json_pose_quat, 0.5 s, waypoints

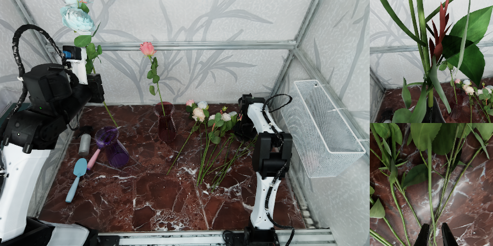R 417 -334 85, -4 -6 -100, -63 -77 7, 18. L 370 207 508, 97 -13 -22, -13 -99 1, 1. Camera -114 -51 882, 63 -1 -78, -2 -100 0
{"right": {"position": [0.417, -0.334, 0.085], "rotation": [0.036, 0.942, -0.334, -0.006], "gripper": 0.018}, "left": {"position": [0.370, 0.207, 0.508], "rotation": [0.042, 0.781, -0.049, 0.622], "gripper": 0.001}}

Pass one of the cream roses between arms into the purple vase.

{"right": {"position": [0.407, -0.321, 0.045], "rotation": [0.000, 0.956, -0.293, -0.008]}, "left": {"position": [0.373, 0.255, 0.494], "rotation": [-0.104, 0.774, 0.126, 0.611], "gripper": 0.000}}
